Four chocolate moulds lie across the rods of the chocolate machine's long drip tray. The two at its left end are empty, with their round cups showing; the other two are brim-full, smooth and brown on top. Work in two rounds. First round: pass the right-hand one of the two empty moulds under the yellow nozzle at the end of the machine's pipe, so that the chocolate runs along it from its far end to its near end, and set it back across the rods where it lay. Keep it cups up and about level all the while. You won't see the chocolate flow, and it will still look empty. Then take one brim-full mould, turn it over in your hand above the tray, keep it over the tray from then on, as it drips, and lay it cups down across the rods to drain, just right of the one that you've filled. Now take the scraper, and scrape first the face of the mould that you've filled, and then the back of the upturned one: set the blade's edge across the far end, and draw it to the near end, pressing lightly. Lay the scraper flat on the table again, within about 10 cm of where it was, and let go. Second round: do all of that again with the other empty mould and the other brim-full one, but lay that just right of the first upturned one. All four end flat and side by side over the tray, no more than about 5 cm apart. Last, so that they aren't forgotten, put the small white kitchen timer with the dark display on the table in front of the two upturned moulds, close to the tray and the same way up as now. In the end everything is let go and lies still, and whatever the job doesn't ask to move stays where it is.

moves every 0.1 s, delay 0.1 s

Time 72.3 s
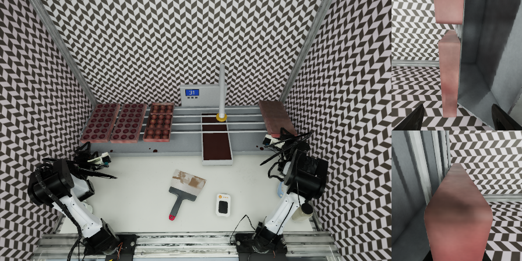C551 R607685396502505600508400505024 L366690378499508600505600492080

R501464502511500494490 L503492497503501504500
R500466502511500493490 L503492497503501503500
R500469501511500492490 L503493498502501503500
R500474501509500493490 L501494499502501503500
R500481500508500494490 L500496499
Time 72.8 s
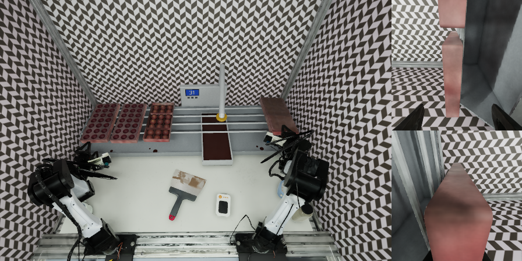C551 R607681397502501600508400501024 L366689377499506600503600494080

R500486500506500495490
R500491499504500496490
R500495500502500497490
hold
hold
